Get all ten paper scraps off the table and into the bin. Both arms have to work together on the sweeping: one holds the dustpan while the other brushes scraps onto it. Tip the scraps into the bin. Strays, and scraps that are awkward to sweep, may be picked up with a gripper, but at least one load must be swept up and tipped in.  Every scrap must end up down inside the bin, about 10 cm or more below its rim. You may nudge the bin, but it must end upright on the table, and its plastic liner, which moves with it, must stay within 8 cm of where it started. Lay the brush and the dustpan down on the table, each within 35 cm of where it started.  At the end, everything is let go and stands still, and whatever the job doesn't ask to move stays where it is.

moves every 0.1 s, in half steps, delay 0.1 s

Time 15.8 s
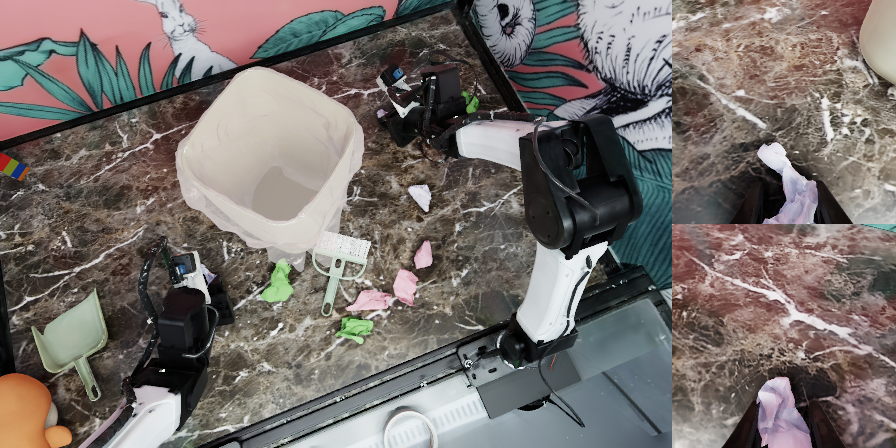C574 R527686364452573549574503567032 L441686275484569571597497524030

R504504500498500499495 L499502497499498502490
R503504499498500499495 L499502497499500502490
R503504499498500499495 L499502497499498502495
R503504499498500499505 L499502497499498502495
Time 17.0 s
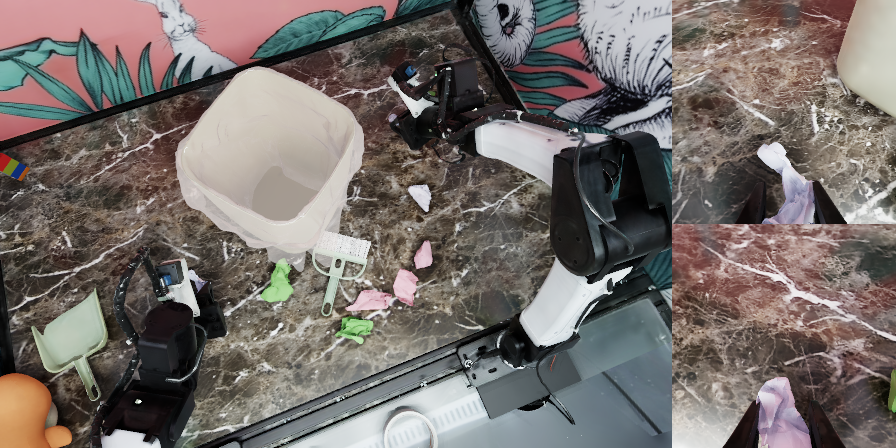C574 R533676356456578544575506566032 L442670269484566573597497523029

R490452526517496507500 L501502492491496501500
R485456526517496507500 L503500499494498500500
R484452530519496507500 L503492508
R483452532520496508500 L503490510
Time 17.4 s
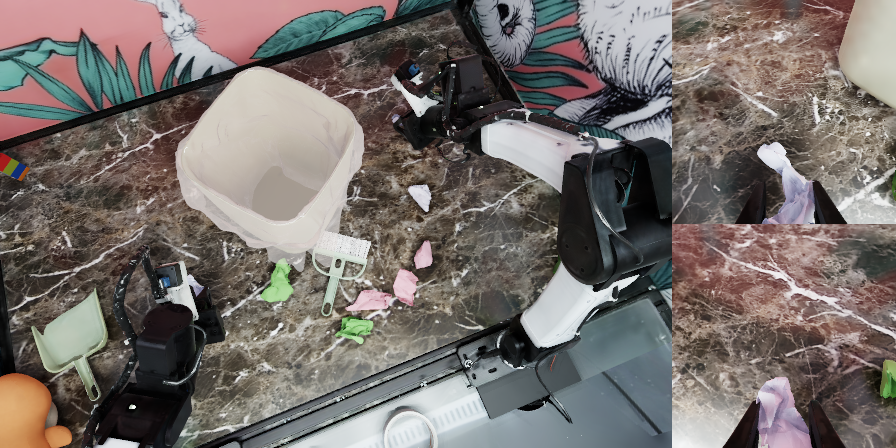C574 R534676355456579542575507565032 L442672267483570570597499524029

R483452532520496508500 L504488512
R485456528519496507500 L503492510
R487464523515498506500 L502496505
R490472513510498506500
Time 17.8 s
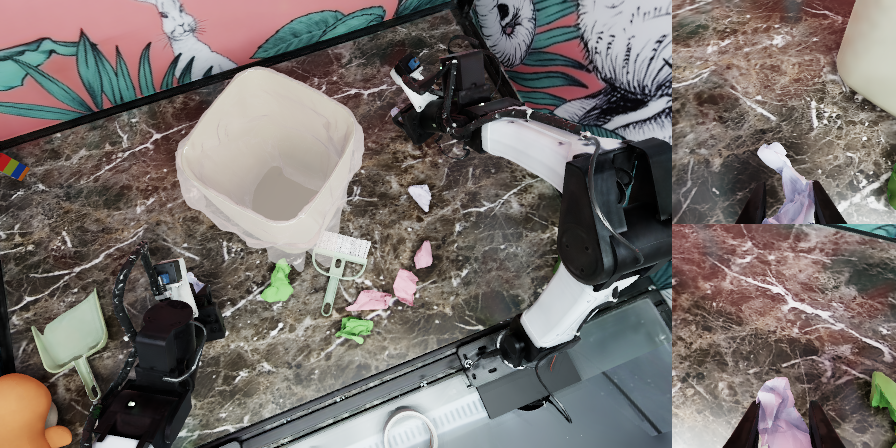C574 R533672358455576547575504566032 L442671268484569570597498524029

R493486506505498504500
R496496500
hold
R501504498
